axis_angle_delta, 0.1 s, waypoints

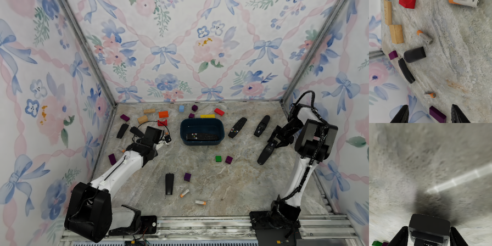R 369 -423 23, -11 37 -92, -66 -72 -21, 41. L 330 260 125, 63 26 -73, -67 -31 -68, 48. Camera -118 68 882, 61 0 -80, -3 -100 -2

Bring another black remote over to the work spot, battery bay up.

right position: -0.3 0.1 0.0; rotation: -0.05 0.79 0.60 1.0; gripper: 0.0
left position: -0.1 0.0 0.0; rotation: 0.16 0.95 0.27 0.4; gripper: 4.7
